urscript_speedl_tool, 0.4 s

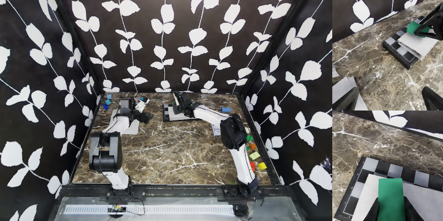R 87 794 655, -26 71 66, 93 0 36, 31. L -112 744 570, 51 59 63, 78 -1 -63, 92. Camera 885, 1 79 62, 100 -2 0

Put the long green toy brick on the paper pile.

speedl(in_tool([-0.019, 0.000, 0.026, 0.00, 0.00, 0.00]), a=5) # right
rq_move(209) # right
speedl(in_tool([-0.003, -0.001, 0.002, 0.00, -0.01, 0.00]), a=5) # left
rq_move(1) # left
